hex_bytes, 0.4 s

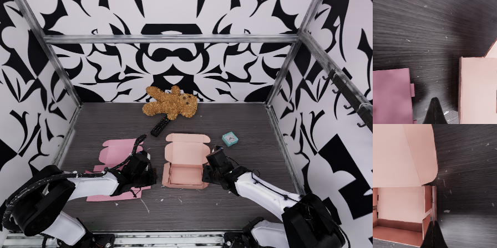R 107 807 377, -21 85 47, 96 26 -4, 1. L -129 850 380, 43 80 42, 89 -46 -1, 0. Camera 878, 1 78 63, 100 -1 0

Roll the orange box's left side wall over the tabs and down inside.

800800800800800800FFF7A28FC8997FE7EE810FFF
